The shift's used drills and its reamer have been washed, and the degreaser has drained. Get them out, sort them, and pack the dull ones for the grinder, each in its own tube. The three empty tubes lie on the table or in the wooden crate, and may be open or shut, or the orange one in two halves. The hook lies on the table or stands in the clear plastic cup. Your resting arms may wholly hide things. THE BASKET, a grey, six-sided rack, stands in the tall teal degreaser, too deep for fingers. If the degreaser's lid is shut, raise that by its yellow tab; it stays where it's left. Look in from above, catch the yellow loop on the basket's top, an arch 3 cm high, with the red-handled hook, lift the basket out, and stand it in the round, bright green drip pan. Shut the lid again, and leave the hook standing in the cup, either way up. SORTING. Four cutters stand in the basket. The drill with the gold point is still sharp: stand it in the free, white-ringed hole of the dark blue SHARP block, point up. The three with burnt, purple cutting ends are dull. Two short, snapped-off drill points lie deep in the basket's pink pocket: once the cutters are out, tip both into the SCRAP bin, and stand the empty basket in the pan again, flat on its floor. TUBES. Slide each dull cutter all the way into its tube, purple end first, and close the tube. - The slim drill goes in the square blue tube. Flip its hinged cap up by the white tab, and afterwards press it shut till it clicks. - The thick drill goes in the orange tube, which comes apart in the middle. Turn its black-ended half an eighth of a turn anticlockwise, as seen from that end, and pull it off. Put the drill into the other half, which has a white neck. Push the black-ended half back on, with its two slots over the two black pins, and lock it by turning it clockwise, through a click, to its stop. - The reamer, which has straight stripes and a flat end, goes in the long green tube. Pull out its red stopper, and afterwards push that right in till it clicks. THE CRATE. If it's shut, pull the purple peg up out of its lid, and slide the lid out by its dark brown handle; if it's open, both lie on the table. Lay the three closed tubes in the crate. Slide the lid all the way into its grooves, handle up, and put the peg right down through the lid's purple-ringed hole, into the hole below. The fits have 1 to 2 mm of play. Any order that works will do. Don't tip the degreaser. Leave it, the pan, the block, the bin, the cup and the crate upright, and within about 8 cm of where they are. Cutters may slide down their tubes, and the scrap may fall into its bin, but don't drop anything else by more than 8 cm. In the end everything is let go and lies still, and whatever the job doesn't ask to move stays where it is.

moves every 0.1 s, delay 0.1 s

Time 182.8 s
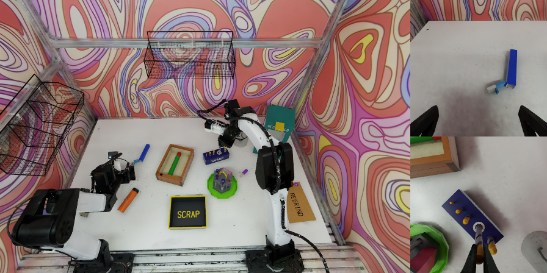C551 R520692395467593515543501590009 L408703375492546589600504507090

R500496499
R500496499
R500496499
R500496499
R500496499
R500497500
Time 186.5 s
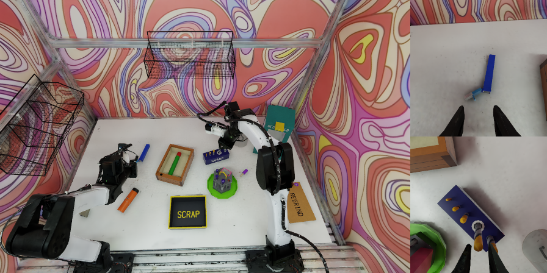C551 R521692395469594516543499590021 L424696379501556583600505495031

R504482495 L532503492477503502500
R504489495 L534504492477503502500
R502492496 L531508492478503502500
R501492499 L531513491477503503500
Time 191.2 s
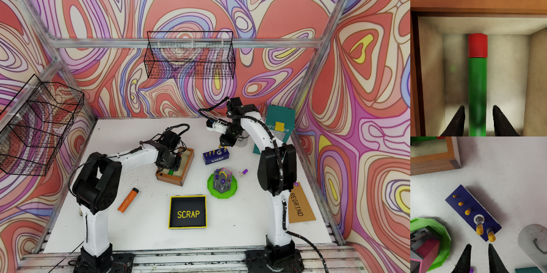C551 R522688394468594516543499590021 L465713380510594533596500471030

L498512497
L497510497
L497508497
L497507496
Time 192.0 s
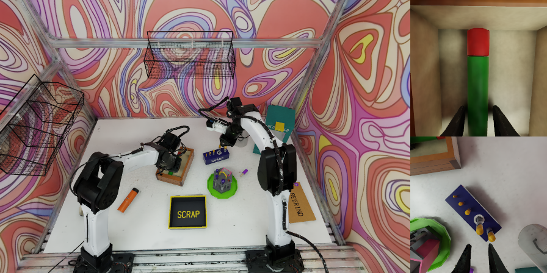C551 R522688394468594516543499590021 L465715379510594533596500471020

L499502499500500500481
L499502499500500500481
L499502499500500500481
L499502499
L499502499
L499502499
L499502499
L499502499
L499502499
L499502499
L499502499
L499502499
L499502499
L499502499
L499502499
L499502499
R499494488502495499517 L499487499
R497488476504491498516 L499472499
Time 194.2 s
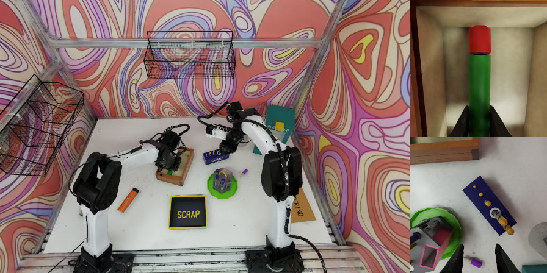C551 R522685385468594514533497594038 L465710378509595531596500471020

R495474464510484497500 L505453486506507494490
R495473461510483497500 L507462477506511492490
R495471460511483497500 L509472468507514491490
R497473462510484497500 L511478469508515490490
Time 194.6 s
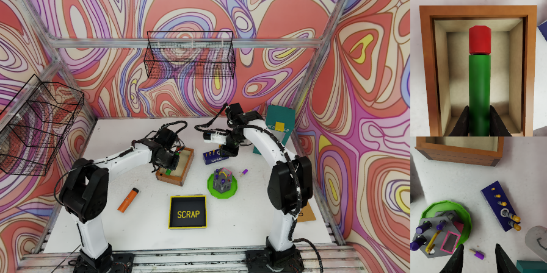C551 R520678372468593516516488598038 L465702369518593533593495464020

R496475459510483496500 L515476473511516488490
R497476458510483496500 L518471477513517486490
R498480459508484496500 L518471480513516486490
R496481459509483495500 L520469477514518485490
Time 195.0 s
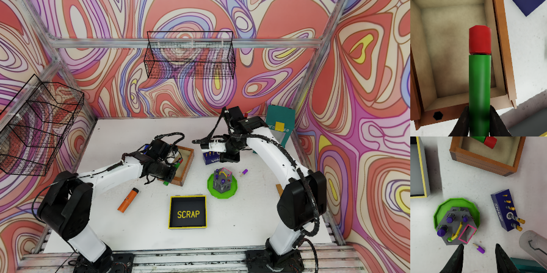C551 R517671362467593519501480598038 L466701359529590534587490453020

R494483458509481495500 L521469474515519484490
R495488465507484495500 L518472479513516486490
R494491466508484495500 L519470477514517485490
R491494467509483495500 L521470475515518484490
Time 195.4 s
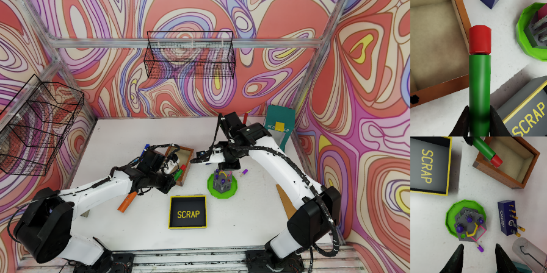C551 R514666352467592520484473595038 L469698350543583535579485440020

R493497473507486496500 L518473478513516487490
R489497476509485497500 L519471475513517485490
R487499478510484496500 L520469474515518484490
R490501482509486497500 L517473477513516486490
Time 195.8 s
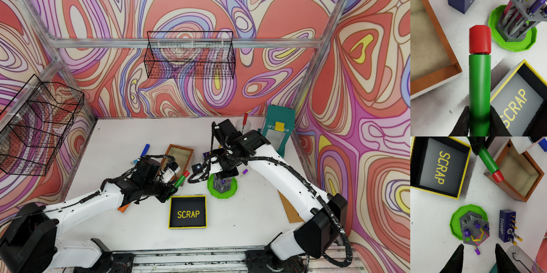C551 R510666343468592520467469589038 L472696340557575534567482428020

R485500481510484497500 L518471474513517485490
R484501483512484498500 L520469473514518484490
R487500487511487498500 L516473476513515486490
R486500486510487499500 L516472475513515486490
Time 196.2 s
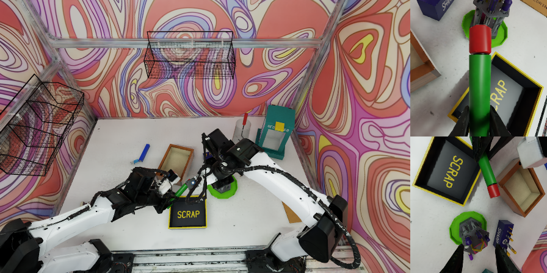C551 R503668336467592520450466580038 L475694330569566530554481418020

R488498490510488499500 L516472479512514486490
R488499489510488499500 L515473478512514486490
R490498490509490500500 L513475483511512487490
R492498492508491500500 L511476491509509490490
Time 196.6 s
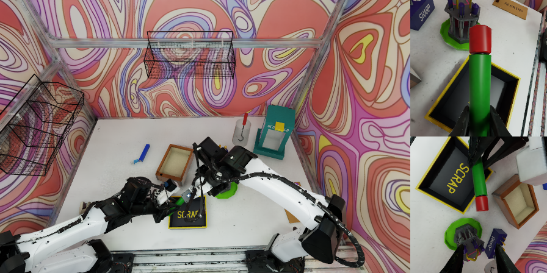C551 R499669332467592521440462571038 L477692323577559525543482412020

R493497493508492501500 L509478497508506492490
R493497493507493501500 L508479501507504493490
R494498493507493501500 L507480501507504494490
R495498494507494501500 L507481501506504494490
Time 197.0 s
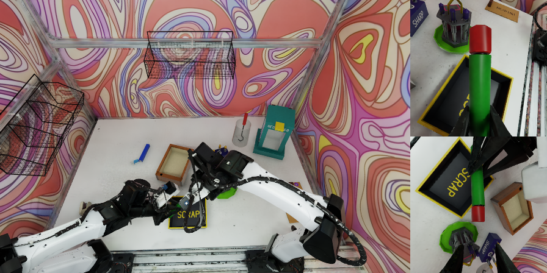C551 R496670330466592522435460565038 L478691322579556525541482411020

R495498494506494501500 L506481500506503495490
R495497494506494501500 L505483501505503495490
R497496496506496501500 L504486502504502496490
R499497498505497501500 L503491502503501498490
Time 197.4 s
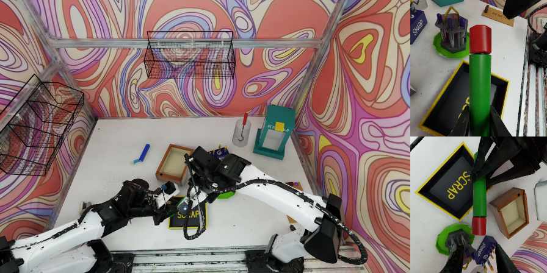C551 R494670328466591523431459560038 L479688321582552524537484409020

R501497499504499501500 L502494502
R502497500503499502500 L501495503
R501497500503499502500 L501495503
R501498499503499502500 L501497502
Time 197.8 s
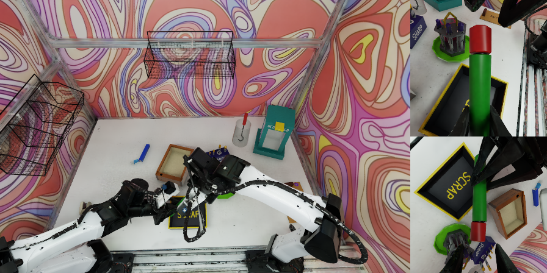C551 R494670328466591523430459558038 L480687322582551524537485408020

R501497500
R500497500
R500498500
hold
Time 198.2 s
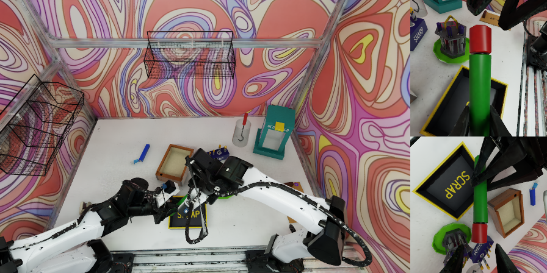C551 R494669328464590525431456557038 L480686322582551525537485408020

hold
hold
hold
hold
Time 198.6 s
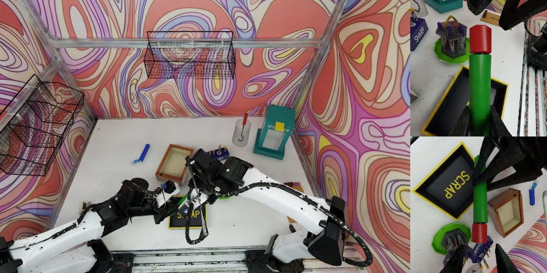C551 R494669328464590525431456557038 L480686322582551525537486408020

R497505501
R496509502
R494511503
R495509503
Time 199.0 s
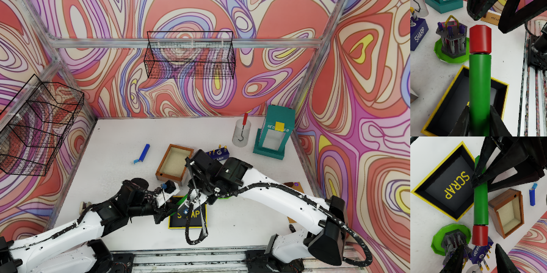C551 R494671328464590525430456557038 L480686322582551525537486408020

R494508504
R494510504500501499500
R494512504
R494514504
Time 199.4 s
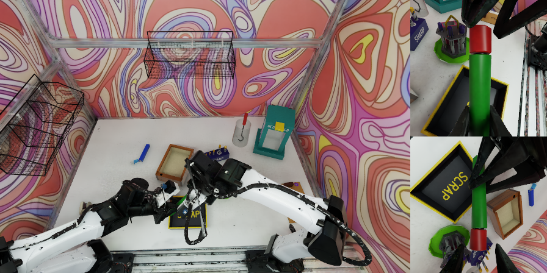C551 R493672328463589526431455556038 L480686322582551525537486408020

R495513504
R496511503
R497508503
R497506502
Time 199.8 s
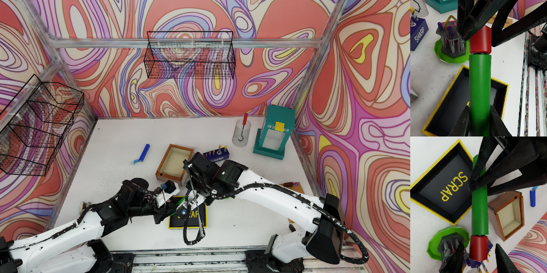C551 R492674329463589527431455556038 L480686322582551525537486408020

R497506502
R498506502
R498506501
R499505501500501499462
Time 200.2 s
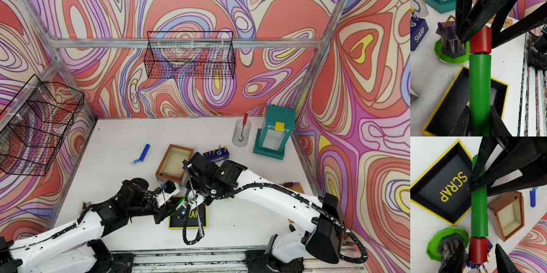C551 R492675329464590526430456556038 L480686322582551525537486408020

R499502501500501500462
R500501500500501500481
R500501500500501500481
R500500500500500500481
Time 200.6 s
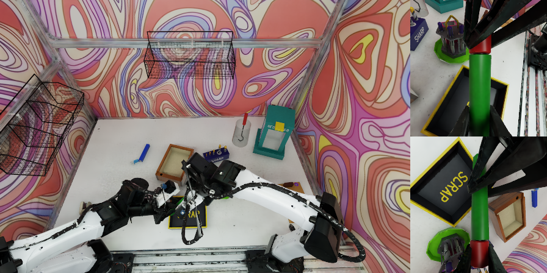C551 R491675329464590527431456557019 L480686322582551525537486408020

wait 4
R503498502
R506495503
R509493505
R510490504
R516486507
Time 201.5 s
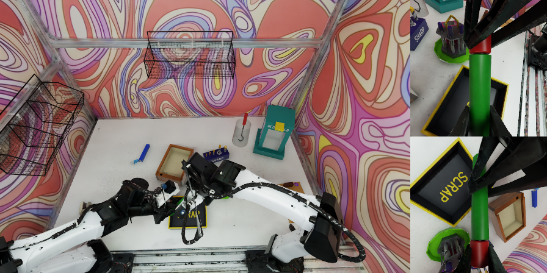C551 R491675329464590525430456557019 L480686322582551525537486408020

R520481509
R530482510500504501490
R540485511499508501490 L499503499
R549497510497514504490 L497506498497500502490
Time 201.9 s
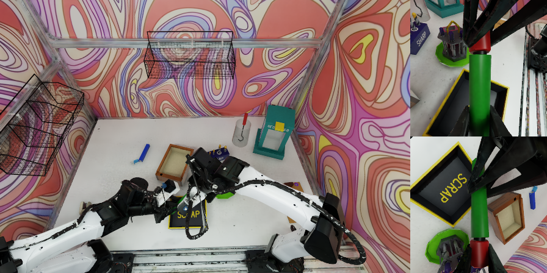C551 R496672332461589525434454559019 L480686322582550526537486408020

R549512502493516506490 L498503499
R543522494489516510490
R535520494488517514490
R531515496489518517490 L501498501
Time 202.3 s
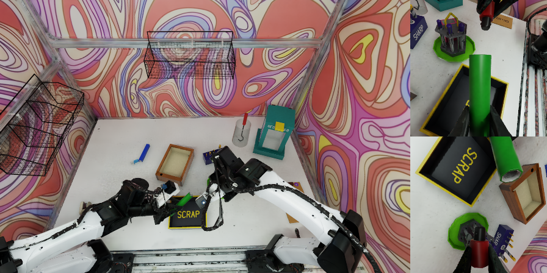C551 R515680333462589525451458577019 L480687321582552524537485408020

R528514497490518518490 L501498501
R528514497490518518490 L501498501
R527515496490518518490 L501498501
R527515496490518518490 L501498501
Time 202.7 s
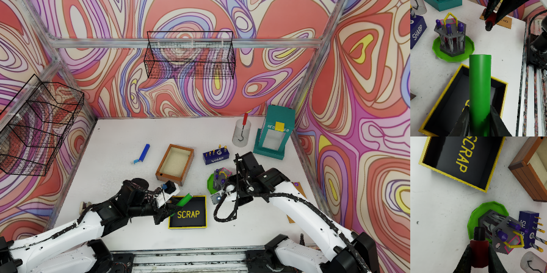C551 R527688333457587525477463590019 L480687321582552524537485408020

R527515496491517518490 L501498501
R527515496491517518490 L501498501
R527515496491516518490 L501498501
R514507496495509514490 L501498501
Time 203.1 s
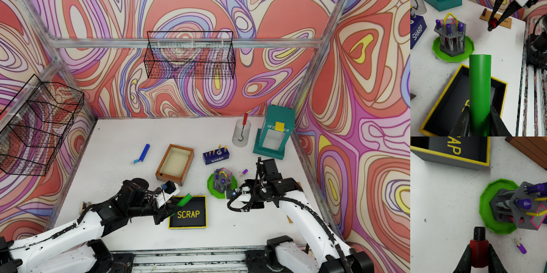C551 R539696332452583527505472596019 L480687321582552524537485408020

R514507496496508514490 L501499501
R516509497495509515490
R514508497496507513490
R516510496495508513490
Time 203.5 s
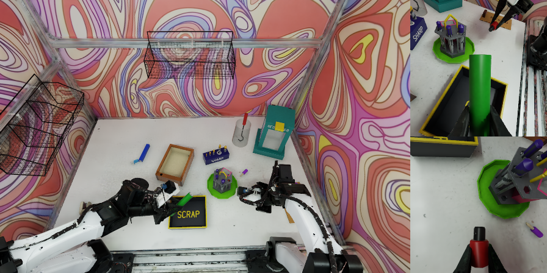C551 R547701332448580529521479596019 L480686322582551525537485408020

R518511496495509514490
R515507496497508512490
R516510496496509513490
R516509496497509513490
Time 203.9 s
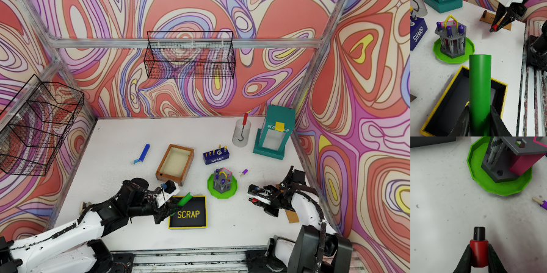C551 R553705332445578530532487594019 L480686322582551525537485408020

R514508497497509512490
R512508497497507511490
R509505498499506510490
R510506498498507511490
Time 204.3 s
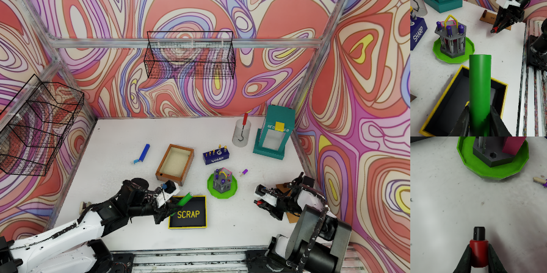C551 R561711331442575532546498589019 L480687322582551525537485408020

R507503499500506509490
R501503500502503507490
R498503500502501506490
R496504499502500505490
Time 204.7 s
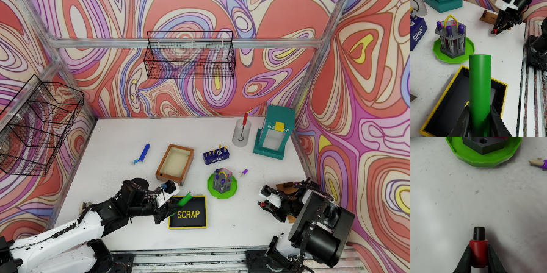C551 R563715331441574533549501587019 L480687322582551525537485408020

R496503500502500505490
R496502500502500505490
R496503500502501505490
R496503499501501505490
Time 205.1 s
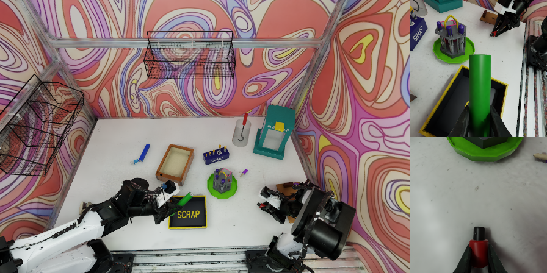C551 R563717331440573533549500587019 L480687322582551525537485408020

R496501498501501504490
R497501497
R498501496
R498501495
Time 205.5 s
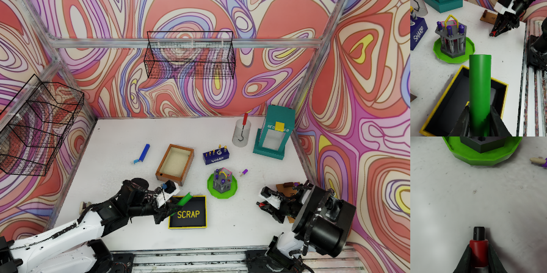C551 R562717332439571535550500587019 L480687322582551525537485408020

R498501495
R498501495
R498501495
R498501495
R498501495
